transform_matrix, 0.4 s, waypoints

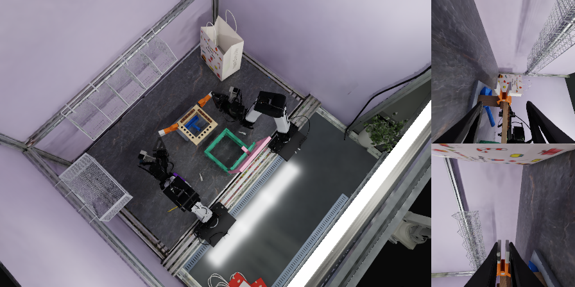R 435 -195 118, 100 -5 -6, -6 2 -100, 17. L 453 186 121, 72 -68 -10, 7 -7 99, 66. Camera -11 290 1498, 18 -20 -96, -74 -67 0
right matrix: -0.053 -0.055 0.997 0.435 -0.998 0.019 -0.052 -0.195 -0.016 -0.998 -0.056 0.118; gripper: 0.017
left matrix: 0.686 0.070 0.724 0.453 0.728 -0.071 -0.682 0.186 0.004 0.995 -0.100 0.121; gripper: 0.066

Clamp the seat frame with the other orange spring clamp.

right matrix: -0.059 -0.068 0.996 0.436 -0.998 0.016 -0.058 -0.186 -0.012 -0.998 -0.069 0.115; gripper: 0.000
left matrix: 0.684 0.070 0.726 0.453 0.729 -0.071 -0.681 0.186 0.004 0.995 -0.100 0.121
